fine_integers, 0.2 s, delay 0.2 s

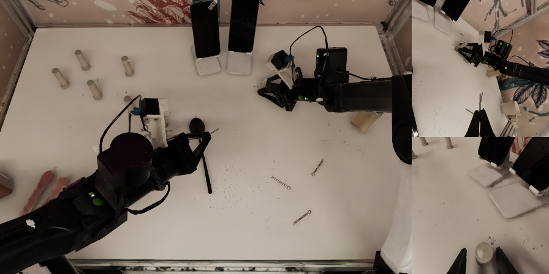R 492 -125 31, 41 77 -49, 88 -47 -1, 34. L 264 38 183, 65 -70 -30, -21 -55 81, 2. Camera 9 30 700, 44 1 -90, 1 -100 -1
49241,-12542,3135,-20113,-11963,-11661,3445,26371,3788,18250,19706,1924,8780,174

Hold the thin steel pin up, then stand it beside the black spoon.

49445,-12838,2761,-20469,-12012,-11665,3470,26352,3745,18287,19698,1912,8775,0
